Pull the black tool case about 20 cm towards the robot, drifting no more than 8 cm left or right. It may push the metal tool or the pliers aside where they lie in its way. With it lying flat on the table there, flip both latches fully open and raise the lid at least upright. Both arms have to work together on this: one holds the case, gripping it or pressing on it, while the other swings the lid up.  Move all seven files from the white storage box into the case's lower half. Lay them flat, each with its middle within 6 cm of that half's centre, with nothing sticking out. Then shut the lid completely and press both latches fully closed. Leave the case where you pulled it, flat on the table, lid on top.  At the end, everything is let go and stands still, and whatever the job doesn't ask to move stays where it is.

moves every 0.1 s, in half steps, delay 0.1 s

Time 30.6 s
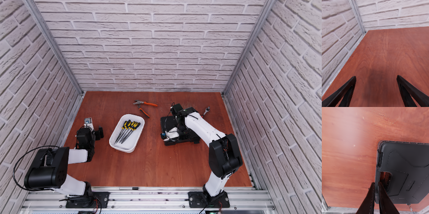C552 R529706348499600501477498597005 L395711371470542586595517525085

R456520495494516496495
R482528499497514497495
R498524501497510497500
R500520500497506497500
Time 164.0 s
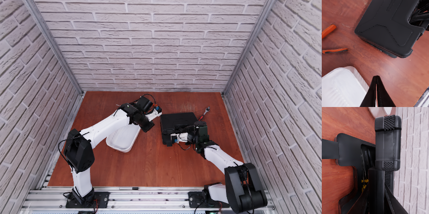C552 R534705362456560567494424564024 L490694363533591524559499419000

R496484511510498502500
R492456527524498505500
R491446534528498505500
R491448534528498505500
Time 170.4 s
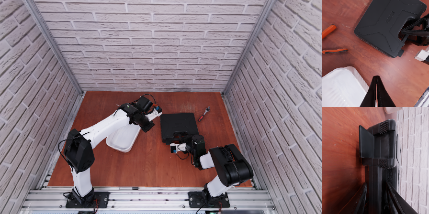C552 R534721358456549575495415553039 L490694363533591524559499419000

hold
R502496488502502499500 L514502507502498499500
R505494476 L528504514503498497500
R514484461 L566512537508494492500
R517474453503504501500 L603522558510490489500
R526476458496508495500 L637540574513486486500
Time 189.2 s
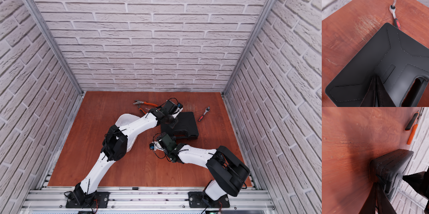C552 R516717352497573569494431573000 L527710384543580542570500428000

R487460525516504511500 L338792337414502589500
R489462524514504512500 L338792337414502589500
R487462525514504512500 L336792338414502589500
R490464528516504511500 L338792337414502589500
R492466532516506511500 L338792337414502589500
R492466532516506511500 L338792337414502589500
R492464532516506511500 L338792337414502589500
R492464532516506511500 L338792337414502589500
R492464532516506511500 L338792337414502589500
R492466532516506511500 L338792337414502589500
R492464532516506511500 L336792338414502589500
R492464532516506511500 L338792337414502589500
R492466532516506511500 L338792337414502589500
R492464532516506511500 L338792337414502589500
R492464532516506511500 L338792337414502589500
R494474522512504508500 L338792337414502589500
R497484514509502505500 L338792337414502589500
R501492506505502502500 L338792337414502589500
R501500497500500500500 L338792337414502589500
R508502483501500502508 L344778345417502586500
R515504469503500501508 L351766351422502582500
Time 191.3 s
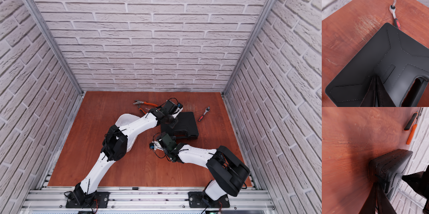C552 R516717352497573569494431572000 L527710384543580542570500428000

R527504447503500501513 L371730373432502571500
R539506429500502500509 L393692394443502560500
R562504432494500496516 L417648418457500547500
R587498445488500492512 L443602444469500533500
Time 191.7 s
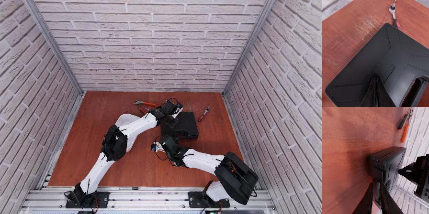C552 R519712349495568573498426568016 L527710384544579543570500428000

R620484455486500488522 L462572462477500523500
R640478457481496486517 L482536484488500512500
R637486449478490484523 L489526490491500510500
R622500445471482482515 L496514495494500507500
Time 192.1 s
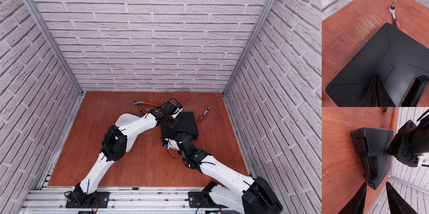C552 R538699349499561579507421561043 L527710383543580542569500428000

R581528441466476482513 L497502497495500504508
R546542445463474485506 L498488501497500503508
R504546453467472490500 L497466499495500504516
R485542461472476495500 L497446497495500504511
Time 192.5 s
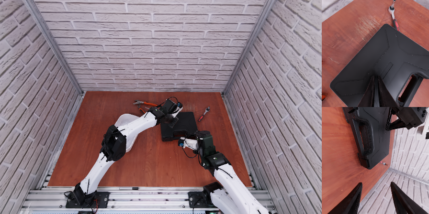C552 R555694346503564577503423564059 L527706383543580541569500428007

R481542467478482499500 L479458487496500506515
R483538470480486500500 L459490472493500509509
R485534471481488502500 L425516447488500514519
R486534473481490502500 L408490438492500508514
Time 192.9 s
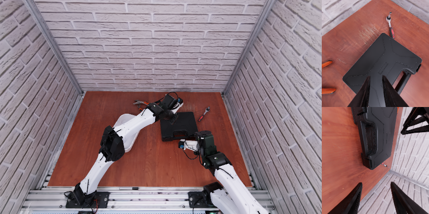C552 R555695345500566575498425566059 L524699381542581540569500428027

R490532476483492501500 L400450441502500499523
R492524482488494498500 L403424453511500491516
R497518488493498499500 L427434468513500490514
R499514492 L449458478510502493506
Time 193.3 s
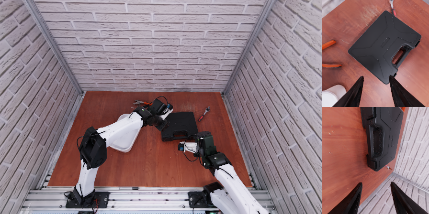C552 R554697342498571570496429571059 L505693368540584538570499428056

R500510496 L480486494506502498500
R500508496 L491506500
R501508497 L496508502
R499506498 L496508502
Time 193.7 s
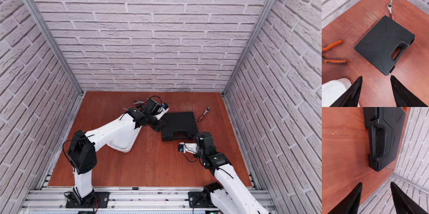C552 R553698341498572570496430571059 L503690367541582540570500428059

L496508502
L496508502
R503498503 L494508502
R503498503 L496506502
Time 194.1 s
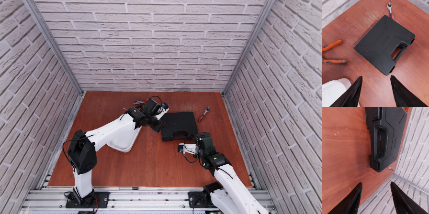C552 R553699341497572569495431572059 L503690367541582540569500428059

R503498503 L497502503
R503498503
hold
hold
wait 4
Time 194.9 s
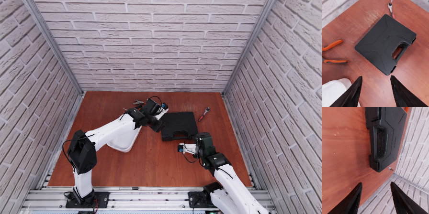C552 R553699341497572570496430572059 L503691367541582540569500428059

hold
hold
hold
hold
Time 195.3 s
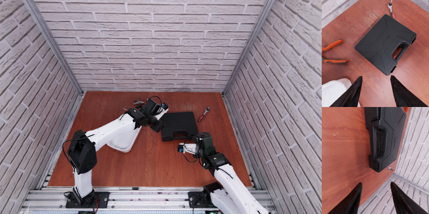C552 R553699341497572570496430572059 L503691367541582540569500428059

hold
hold
hold
hold
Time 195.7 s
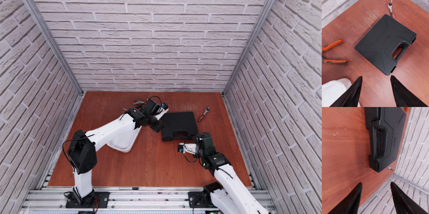C552 R553699341497572570496430572059 L503691367541582540569500428059

done
